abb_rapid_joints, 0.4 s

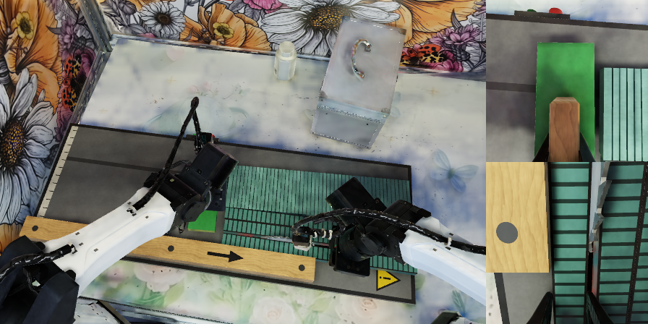R joints 40 79 44 -46 -10 -43, 171 -127 63, 3 23 -97, 99 -12 0, 31. L joints -35 86 52 -31 -15 -29, 300 141 94, 49 -3 -87, -5 -100 0, 20. Camera -37 37 896, 45 3 -89, 3 -100 -2
T_ROB_R: MoveAbsJ [39.9,79.0,44.2,-45.7,-9.9,-42.7], vmax, fine, tool0;
T_ROB_R: g_MoveTo 31.5;
T_ROB_L: MoveAbsJ [-35.3,86.1,52.5,-31.4,-15.1,-29.5], vmax, fine, tool0;
T_ROB_L: g_MoveTo 19.9;

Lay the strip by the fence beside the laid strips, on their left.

T_ROB_R: MoveAbsJ [39.8,79.3,43.9,-44.9,-10.0,-42.7], vmax, fine, tool0;
T_ROB_R: g_MoveTo 30.9;
T_ROB_L: MoveAbsJ [-35.3,86.1,52.5,-31.3,-15.1,-29.5], vmax, fine, tool0;
T_ROB_L: g_MoveTo 0.0;
